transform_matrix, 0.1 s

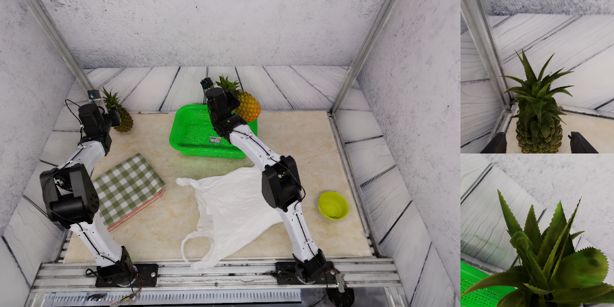R 603 -49 266, 95 -18 -24, 3 -74 67, 7. L 577 438 218, 93 23 -28, 22 -97 -4, 49. Camera -109 -49 923, 55 0 -83, -1 -100 0
right matrix: 0.296 0.026 0.955 0.603 0.646 -0.741 -0.180 -0.049 0.703 0.671 -0.236 0.266; gripper: 0.007
left matrix: 0.277 0.224 0.934 0.577 0.029 -0.974 0.225 0.438 0.961 -0.035 -0.276 0.218; gripper: 0.049

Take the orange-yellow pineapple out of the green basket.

right matrix: 0.249 -0.028 0.968 0.605 0.564 -0.808 -0.168 -0.083 0.787 0.588 -0.186 0.302; gripper: 0.000
left matrix: 0.278 0.224 0.934 0.577 0.029 -0.974 0.225 0.438 0.960 -0.035 -0.278 0.218; gripper: 0.050
